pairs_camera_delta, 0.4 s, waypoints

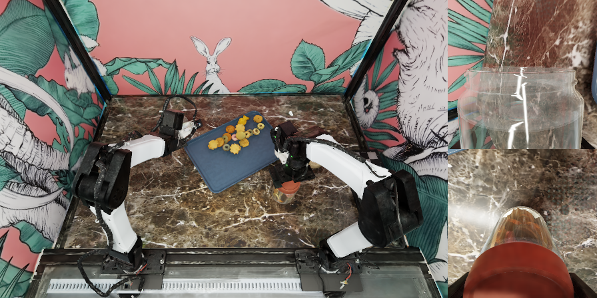R 217 112 843, 2 56 83, 97 -23 13, 85. L -200 -73 986, -15 -26 95, 36 88 30, 82. Camera 871, -2 -55 -83

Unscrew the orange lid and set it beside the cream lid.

R: position x=-4 y=-13 z=-21 rotation rx=-0.8 ry=-0.8 rz=+0.5 grip=-41 | L: position x=-10 y=-33 z=-2 rotation rx=+14.8 ry=+17.6 rz=-16.4 grip=-41
